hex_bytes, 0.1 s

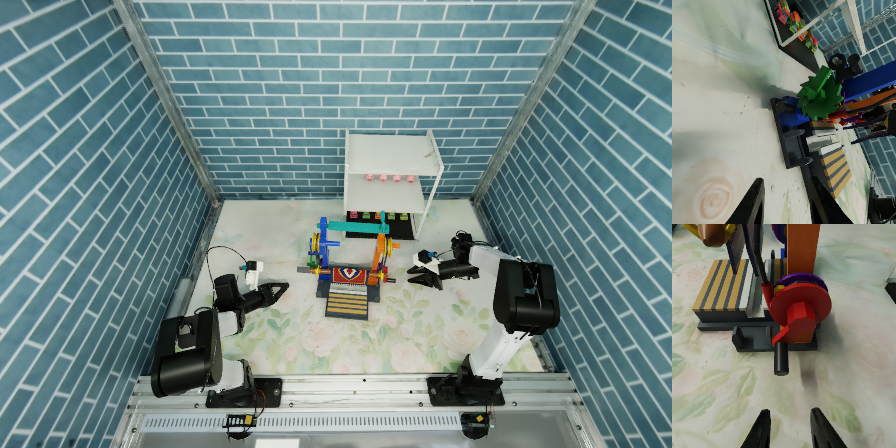R 251 811 441, -85 51 8, 9 -1 100, 29. L -167 818 406, 75 32 59, 55 -79 -26, 32. Camera 892, 0 78 63, 100 0 0

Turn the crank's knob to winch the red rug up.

7FB7FE7FF800800800AEC800800800800800800A49
